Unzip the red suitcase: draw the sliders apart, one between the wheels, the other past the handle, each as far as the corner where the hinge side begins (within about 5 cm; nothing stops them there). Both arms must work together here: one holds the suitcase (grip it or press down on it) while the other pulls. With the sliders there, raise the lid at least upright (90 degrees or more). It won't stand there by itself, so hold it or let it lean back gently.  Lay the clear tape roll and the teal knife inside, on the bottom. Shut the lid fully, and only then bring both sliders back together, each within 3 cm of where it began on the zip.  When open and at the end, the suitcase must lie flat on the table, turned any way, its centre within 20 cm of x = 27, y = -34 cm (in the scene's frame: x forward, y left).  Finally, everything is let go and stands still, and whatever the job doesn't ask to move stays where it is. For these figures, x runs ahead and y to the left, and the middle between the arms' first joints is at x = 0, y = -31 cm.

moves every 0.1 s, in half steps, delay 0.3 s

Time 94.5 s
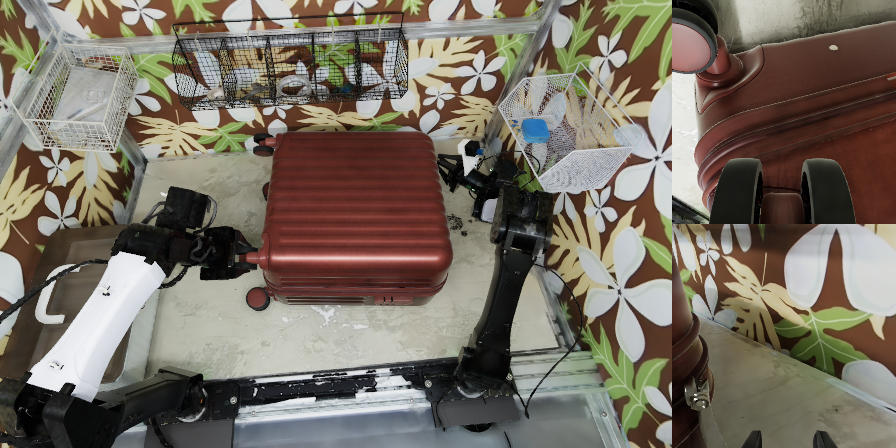C557 R570696431426500567567502574023 L453673339545584531502465594046

R488504503 L505520518485474483490
R488502503 L505520518485474483490
R490502503 L505520518485474483490
R494498502 L503520518485474483490
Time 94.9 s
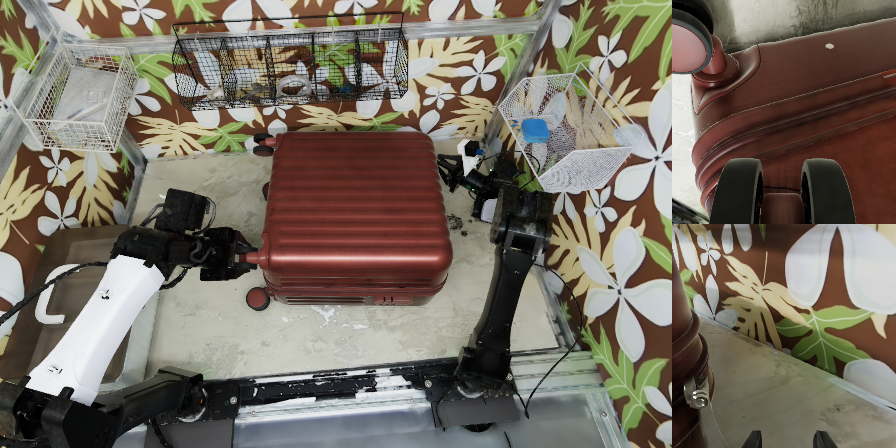C557 R570696431426501567567502574023 L453673339545584532502464593046

R498496502 L503520518485474483490
R500496500 L503520518485474483490
R502498500 L505520518485474483490
R502498500 L505520518485474483490
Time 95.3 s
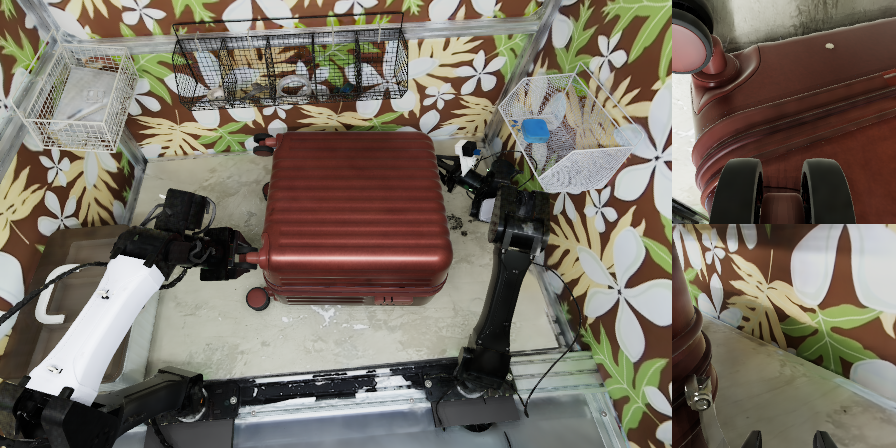C557 R568697431425500566566502575023 L453673339545583532502464593046

L503520518485474483490
L503520518485474483490
L496518526487468485490
L487518533489464487490
